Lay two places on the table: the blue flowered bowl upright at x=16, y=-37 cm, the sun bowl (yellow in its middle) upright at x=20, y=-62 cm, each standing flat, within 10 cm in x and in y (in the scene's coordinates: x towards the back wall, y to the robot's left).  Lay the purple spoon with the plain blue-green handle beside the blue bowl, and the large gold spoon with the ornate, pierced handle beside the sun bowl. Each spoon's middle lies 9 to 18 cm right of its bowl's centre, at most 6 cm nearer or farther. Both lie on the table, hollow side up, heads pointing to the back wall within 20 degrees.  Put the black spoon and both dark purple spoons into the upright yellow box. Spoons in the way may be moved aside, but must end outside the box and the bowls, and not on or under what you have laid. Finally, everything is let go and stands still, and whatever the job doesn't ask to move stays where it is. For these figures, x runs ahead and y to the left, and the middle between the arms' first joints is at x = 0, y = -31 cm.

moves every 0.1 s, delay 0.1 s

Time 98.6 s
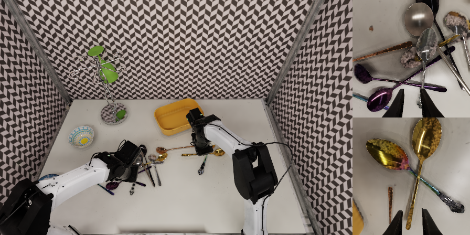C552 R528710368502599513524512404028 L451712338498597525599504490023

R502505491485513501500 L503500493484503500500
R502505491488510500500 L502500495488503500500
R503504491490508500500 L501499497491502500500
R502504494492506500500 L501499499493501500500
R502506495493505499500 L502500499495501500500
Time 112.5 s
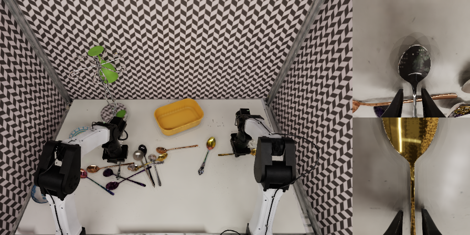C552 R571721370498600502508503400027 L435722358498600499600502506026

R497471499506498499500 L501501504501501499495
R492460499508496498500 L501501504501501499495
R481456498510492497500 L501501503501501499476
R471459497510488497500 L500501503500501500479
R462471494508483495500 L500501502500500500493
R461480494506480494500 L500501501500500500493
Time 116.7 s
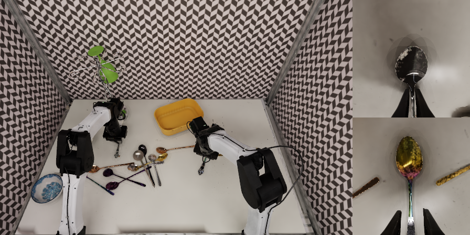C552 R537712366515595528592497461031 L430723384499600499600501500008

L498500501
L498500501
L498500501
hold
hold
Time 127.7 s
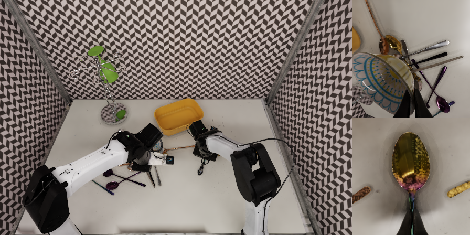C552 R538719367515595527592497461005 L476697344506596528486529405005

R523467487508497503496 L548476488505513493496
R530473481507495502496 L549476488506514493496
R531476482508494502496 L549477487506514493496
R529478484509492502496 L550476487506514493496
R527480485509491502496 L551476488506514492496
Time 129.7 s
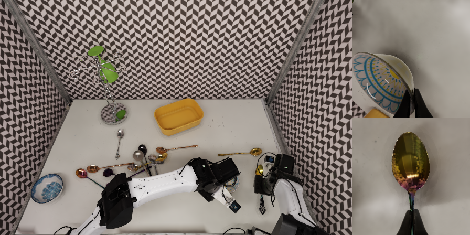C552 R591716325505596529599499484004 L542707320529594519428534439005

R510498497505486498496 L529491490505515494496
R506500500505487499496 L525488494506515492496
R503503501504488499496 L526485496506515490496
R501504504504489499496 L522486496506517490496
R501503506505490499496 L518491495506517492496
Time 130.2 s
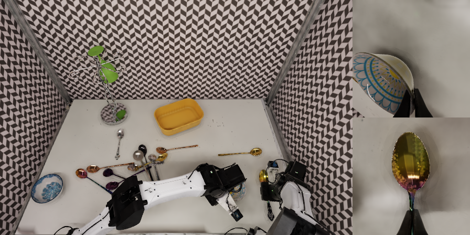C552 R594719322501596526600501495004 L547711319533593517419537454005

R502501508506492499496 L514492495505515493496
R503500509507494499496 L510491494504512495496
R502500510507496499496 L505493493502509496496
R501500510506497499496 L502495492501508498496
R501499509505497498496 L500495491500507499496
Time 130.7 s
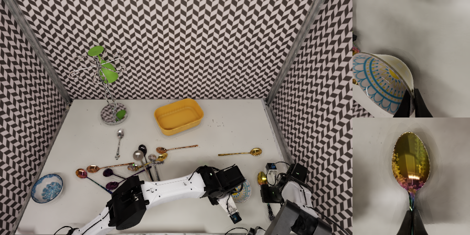C552 R594721322499596527600501499004 L550713320539591518417542464005

R500499507505498499496 L498497491499505500496
R500498505504498499496 L497500490498504501496
R499498504504498499496 L497500490498503501496
R499498504503498499496 L496499490498503501496
R499498503503499499496 L496499490498502501496
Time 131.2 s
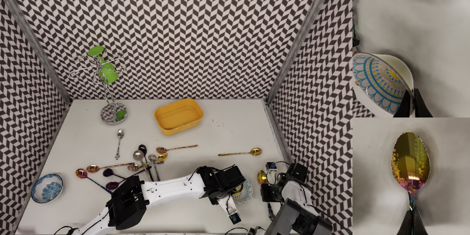C552 R595721323499596529600501500004 L551713320540590518416543467005

R499498503503499499496 L496499490498502502496
R499498502 L495499490498502502496
R499498501 L495499491498502502496
R499498501 L495499492498502502496
R500498501 L495499492498502502496
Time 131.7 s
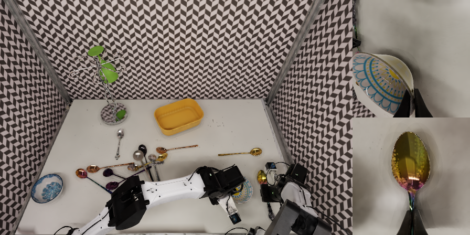C552 R594721324500595530600500501004 L551713320540590518416544467005

R500498502 L495499492498502502496
R500498502 L496499493
R500498502 L496499493
R500498501 L497499495
R500498501 L497499496
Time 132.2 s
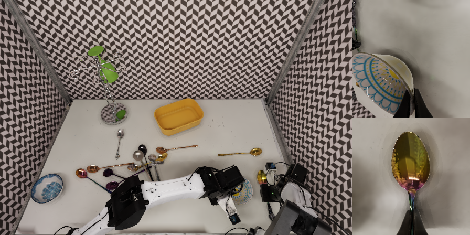C552 R594721324500595531600500501004 L551713319540590516416543468005

L498499497
L499499498
hold
hold
hold
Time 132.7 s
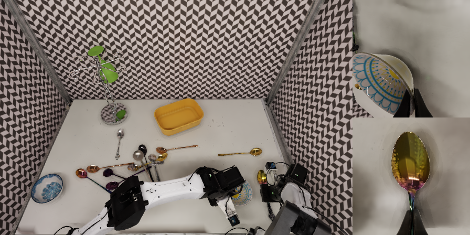C552 R594721324500595531600500501007 L550713317538591515414541469010

hold
R501499501500500500524 L501499501500499499534
R501499501500500500524 L501499501500499499534
R501499501500500500517 L503498503501499498523
L510492509503498495500
L511491509503498494500
L510491509503498495500
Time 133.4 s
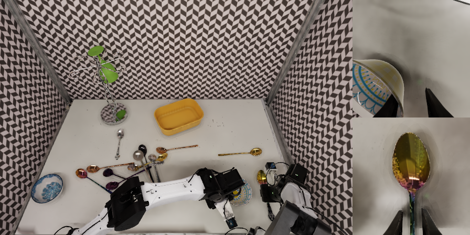C552 R594721324499595531600500501027 L547715315535593512413537468038

L509492509503498495500
L507493508503499496500
R501496500 L506493506502499497500
R500493497 L504495504
R498489493 L501492503
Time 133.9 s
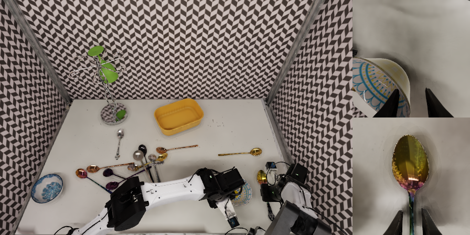C552 R594720324499595531600501501027 L550713317539591514415541468038

R496486490 L497491501501500499500
R493477488502500500500 L494489499501500498500
R492471488 L492485498
R487465495504500499500 L485477498501499497500
R483464501505499498500 L482469498502498495500
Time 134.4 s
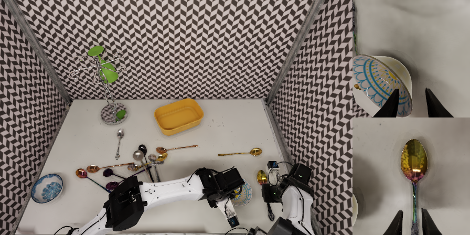C552 R593710322502594535600498501027 L549711316540591515415542468038

R474469504505499498500 L470473498501496496500
R470474507505500499500 L462478499499494497500
R468482506503502500500 L456487500498491499500
R469487505501504500500 L455492502497489501500
R467491506500504501500 L454496501496488501500
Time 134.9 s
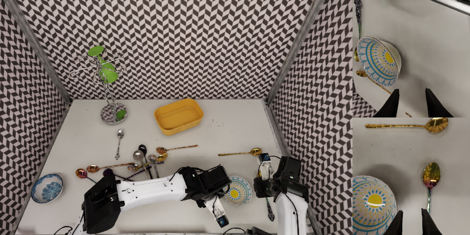C552 R577699326499590543599496511027 L533704315540590517419543460038

R467493507500505501500 L454497500496487501500
R468494508500506501500 L453498499496487502500
R469495510501507501500 L454497499496486501500
R469496511501507501500 L454498499496486502500
R468498513501507501500 L452500499496486502500
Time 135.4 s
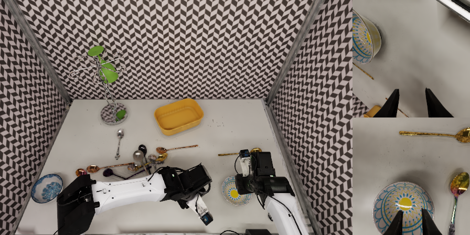C552 R559698327494591540599500517027 L516702315535591519426540446038

R467497515502507501500 L451500499496486503500
R466496518503507502500 L449502498495486503500
R466495519504506502500 L449502497495486504500
R464495520504506502500 L447504496495486504500
R463494521504505502500 L446505495495486505500
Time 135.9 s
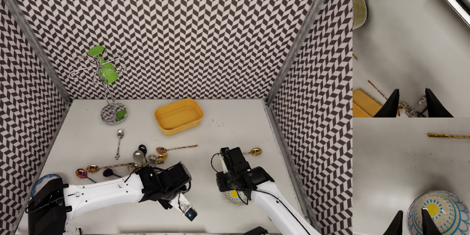C552 R544699329491593536598502519027 L500701315532592522436538433038

R462494521505505502500 L446506494496486505500
R462495521505505501500 L446506494496486505500
R461496520505505501500 L446506494496486506500
R461496521505504501500 L445507494495486506500
R461496521505504501500 L444507493495486506500
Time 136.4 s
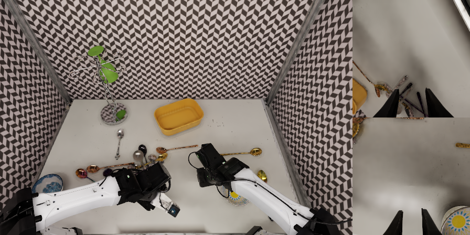C552 R525699334489593535598503522027 L480700315526594524450534420038

R460495520505504501500 L443509491495487507500
R459496519504503501500 L444509490495487507500
R459497519504503501500 L444509490495487507500
R460498519504503500500 L444509490495487507500
R460500518504502500500 L444509490495487507500
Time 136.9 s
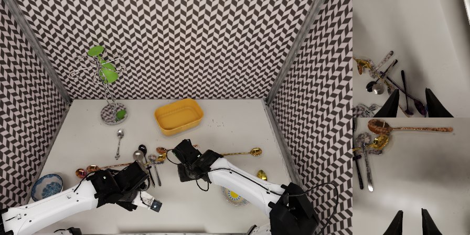C552 R509698338487593534597505524027 L463700315520595526464532412038

R461502517503502499500 L445510489495487507500
R461504516503502499500 L446510488495488507500
R462507516502502498500 L446511487495488507500
R466510513502502497500 L447510487495489506500
R469513512501502496500 L448510487495490506500
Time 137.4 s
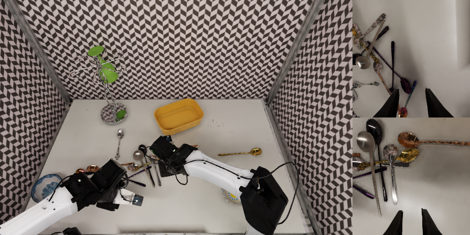C552 R491699343485593534596506526027 L445700314512595529483531407038

R476515510501501495500 L449510487495491506500
R481516509500501495500 L452511486494492506500
R488517508500501494500 L453511485494492505500
R491517507501501494500 L455511484493493504500
R494516505501500495500 L457511483493494503500
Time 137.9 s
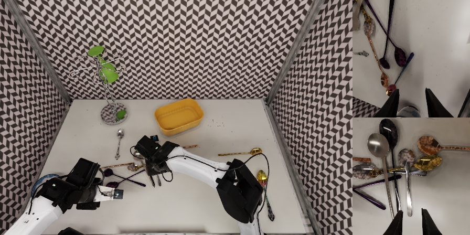C552 R481704345487594531596504528027 L424699315501595532502532405038

R497515504501500495500 L459512483493495502500
R498514504501500495500 L462512483494496501500
R498513505501499496500 L464512484494497501500
R499513504501499496500 L466511486495497500500
R500514503501498495500 L467511488495497499500
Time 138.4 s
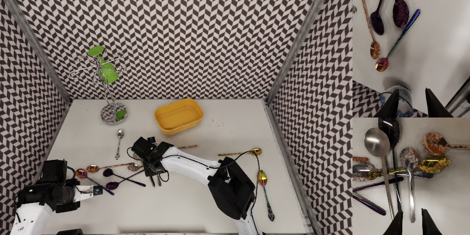C552 R480708345489595529596502529027 L404699312491595530520532407038

R499514503501499496500 L470511490496497498500
R499514503501499496500 L473510494498498498500
R500511503502499497500 L479509497499498498500
R499507503502499497500 L482507499501496498500
R499505504502499498500 L486506499501495497500
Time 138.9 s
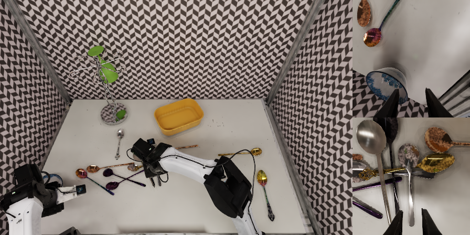C552 R480711345491596528595500530027 L390702309486595526532529410038

R499506504502499498500 L488505499502493497500
R500506503502500498500 L492505500502492497500
R500506503502500498500 L494504501503492498500
R500505503 L495505500503490497500
R500503503 L496506499502488497500
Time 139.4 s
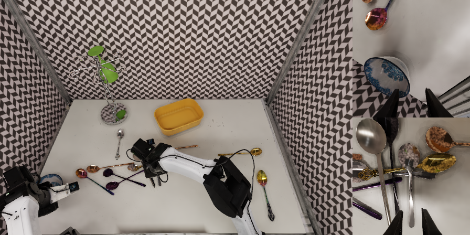C552 R480712345492596528595499530027 L384701309481594528543534416038

R500501503 L497508497501489496500
R500500502 L497509497501490496500
L496511495500492496500
L497512495499494497500
L501512495498497496500
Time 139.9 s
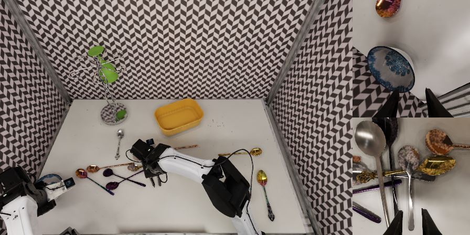C552 R479712346492595530595498530027 L380701310478593529553537423038

L505511495498499496500
L506511495498499496500
L506510495498500496500
L507510495498500496500
L506509495498500497500
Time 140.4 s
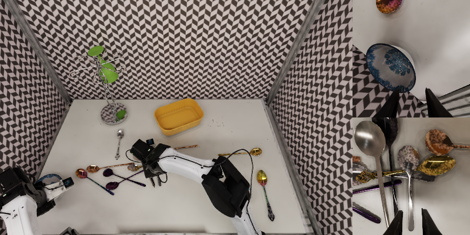C552 R479712346492595530595498530027 L380703309478594528554535424038

L505506497499500497500
L504503499
L503501500
L502501500
hold
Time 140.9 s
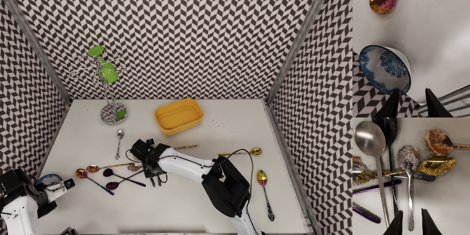C552 R479712346492595530595498530027 L381704309480594528555534424038

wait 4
L498504502
L496508504
L493514507
L491515510
L490513511502500503500
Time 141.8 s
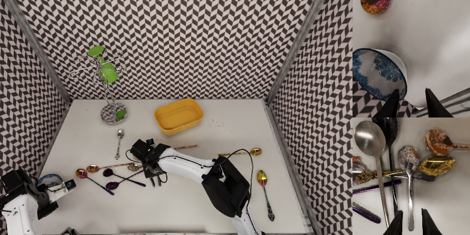C552 R479712346492595530595498530027 L381709309483595525556530423038

L490511511503501503500
L491508511503501504500
L492507510503501503500
L493506509502501503500
L493506508502500503500
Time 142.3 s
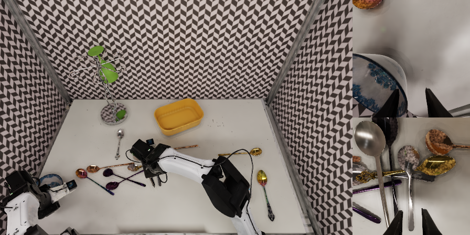C552 R479712346492595530595498530027 L379714311483595525556531423038

L494503507502500503462
L496501506502501503462
L497499504501501502486
L501502498
hold
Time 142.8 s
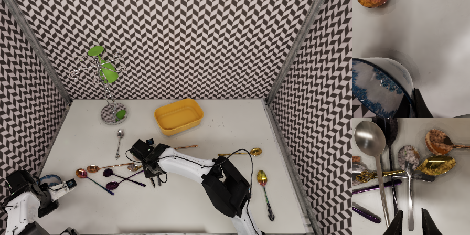C552 R479712346492595530595498530027 L377714313481594528556534424005

L500502499
L500502499
hold
L501502498
L501501498
L501501498
L501501498
L502498497
L503494495498500499496
R499506503500499500500 L511482491496500497496
R497512505500498500500 L519471486494500496496
